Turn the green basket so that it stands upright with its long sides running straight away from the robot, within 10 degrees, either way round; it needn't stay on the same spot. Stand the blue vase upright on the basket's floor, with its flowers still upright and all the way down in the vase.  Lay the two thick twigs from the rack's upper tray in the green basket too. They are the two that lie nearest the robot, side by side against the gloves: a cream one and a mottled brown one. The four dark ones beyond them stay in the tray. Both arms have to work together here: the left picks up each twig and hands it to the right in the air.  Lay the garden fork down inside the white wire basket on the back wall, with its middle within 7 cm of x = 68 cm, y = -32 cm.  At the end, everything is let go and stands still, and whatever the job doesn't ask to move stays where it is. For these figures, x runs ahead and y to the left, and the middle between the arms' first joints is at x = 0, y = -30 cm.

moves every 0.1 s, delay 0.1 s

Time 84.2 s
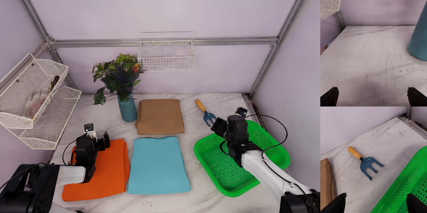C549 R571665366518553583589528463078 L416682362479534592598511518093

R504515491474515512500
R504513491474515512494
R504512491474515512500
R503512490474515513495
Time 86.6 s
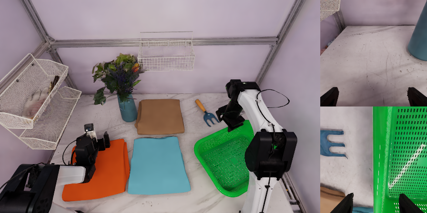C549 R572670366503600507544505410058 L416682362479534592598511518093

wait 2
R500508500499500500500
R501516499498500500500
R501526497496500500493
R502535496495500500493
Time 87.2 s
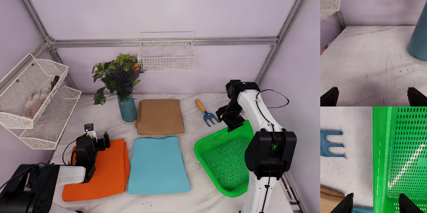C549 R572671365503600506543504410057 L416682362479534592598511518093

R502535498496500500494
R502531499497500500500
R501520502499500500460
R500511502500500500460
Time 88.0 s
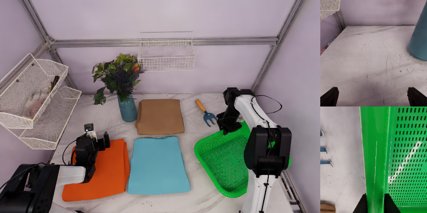C549 R572681364503600500543499410020 L416682362479534592598511518093

R500506500
R500505500
R493504495500495500490
R486503490500490500490
R476503483500482500490
R468502480500476500490
R463502477500471501490
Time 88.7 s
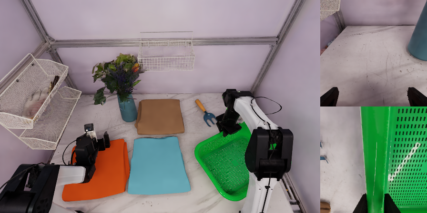C549 R570681360504600500548498412020 L416682362479534592598511518093

R460502475500469501490
R462502473500468502490
R463502471500468502490
R465502469500468502490
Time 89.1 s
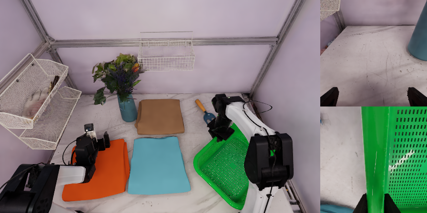C549 R560681353505600501569498428020 L416682362479534592598511518093

R466501468499468502490
R468501466499468503490
R469501465499468503490
R472501462498468502490
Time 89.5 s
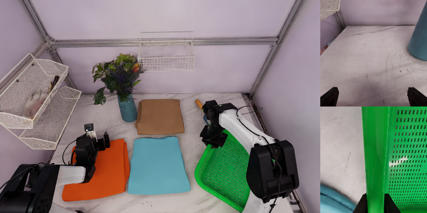C549 R551681344504600503586498449020 L416682362479534592598511518093

R474501464498470503490
R480501472498476503490
R485501475498479502490
R486501477498481502490
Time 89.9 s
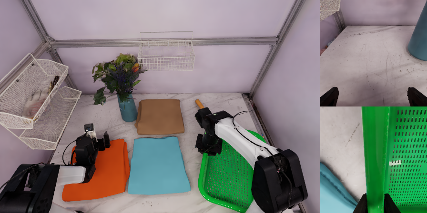C549 R545681336503600504596498471020 L416682362479534592598511518093

R486501477497481502490
R488501478497483502490
R490501480497485502490
R492501483497488502490
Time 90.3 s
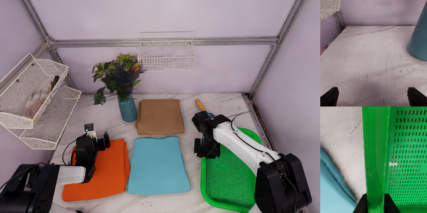C549 R542681332503600505598498483020 L416682362479534592598511518093

R492501484497489502490
R492501484497489502490
R492501482497488502490
R491500481497488502490
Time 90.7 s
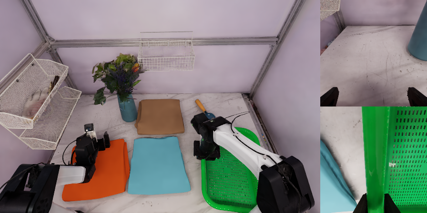C549 R541681330503600505599498489020 L416682362479534592598511518093

R493500484497490502490
R494500486497492502490
R495501488497493502490
R495501489496493502490
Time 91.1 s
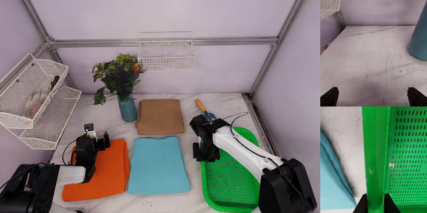C549 R541681328502600505600498493019 L416682362479534592598511518093

R495501489496494502490
R495500489497494502490
R495500490497494502490
R496501491497496502490
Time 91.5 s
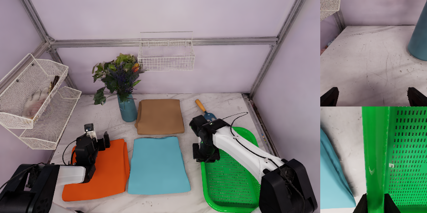C549 R540681327502600505600498496019 L416682362479534592598511518093

R497500494497498502490
R498500495497499502490
R498500495497500502490
R497500496
